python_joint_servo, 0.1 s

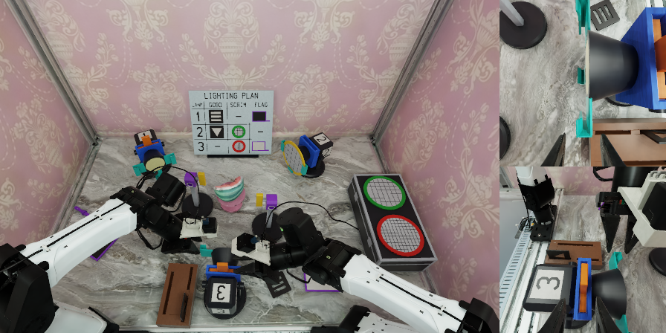R joints 45 59 36 -13 -37 -25, 141 -24 181, 2 87 -50, 100 -1 1, 28. L joints -29 84 61 -53 27 60, 215 91 127, -4 -50 -86, -100 5 1, 33. Camera -127 -39 879, 63 -1 -77, -1 -100 1
right.servo_j([0.779, 1.028, 0.623, -0.232, -0.653, -0.441])
right.gripper.move(0.028)
left.servo_j([-0.514, 1.460, 1.060, -0.919, 0.472, 1.042])
left.gripper.move(0.033)

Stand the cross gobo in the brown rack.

right.servo_j([0.781, 1.041, 0.609, -0.199, -0.647, -0.422])
right.gripper.move(0.027)
left.gripper.move(0.032)
